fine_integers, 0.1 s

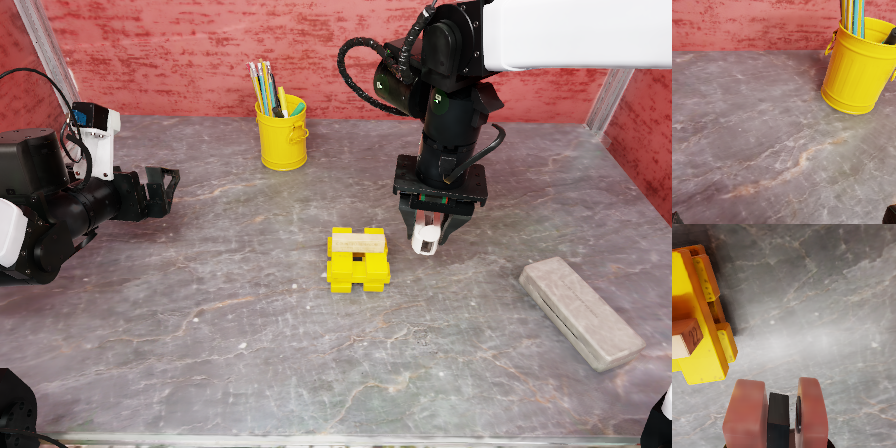R 271 -108 121, -1 0 -100, -17 -99 0, 32. L 380 285 117, 93 -22 -30, -20 -97 11, 90. Camera -123 14 495, 73 -1 -68, 0 -100 2
27095,-10802,12087,-31264,2679,192,3215,38012,28526,11717,23746,-1422,17210,9000

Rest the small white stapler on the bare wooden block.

29663,-4630,12341,-31374,863,94,2734,38012,28525,11725,23733,-1430,17224,9000
